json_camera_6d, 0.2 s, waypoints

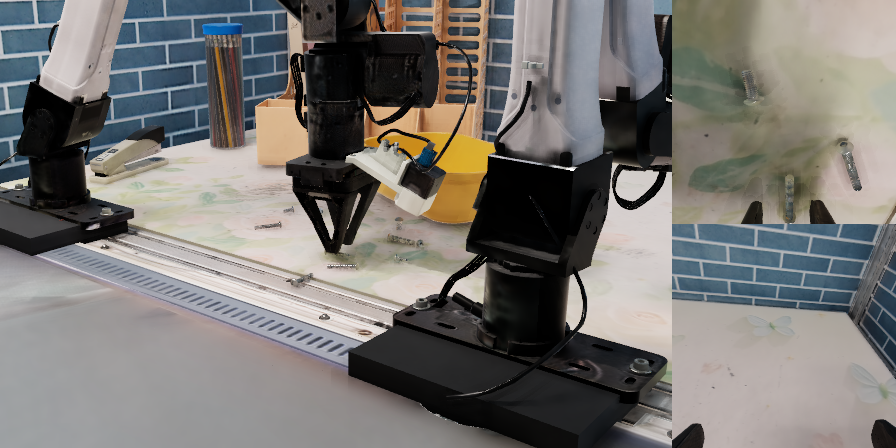R 393 -87 862, 70 -3 71, 71 6 -70, 94. L 3 13 883, 2 96 30, -50 27 -82, 24. Camera 296, 0 -96 -30
{"right": {"position": [0.393, -0.087, 0.862], "rotation": [0.019, -0.998, -0.061, 0.714, 0.057, -0.698], "gripper": 0.094}, "left": {"position": [0.003, 0.013, 0.883], "rotation": [0.866, 0.127, -0.483, -0.499, 0.268, -0.824], "gripper": 0.024}}

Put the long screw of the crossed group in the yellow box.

{"right": {"position": [0.393, -0.087, 0.862], "rotation": [0.019, -0.998, -0.062, 0.714, 0.057, -0.698], "gripper": 0.094}, "left": {"position": [0.002, 0.022, 0.885], "rotation": [0.869, 0.143, -0.474, -0.495, 0.266, -0.827], "gripper": 0.025}}
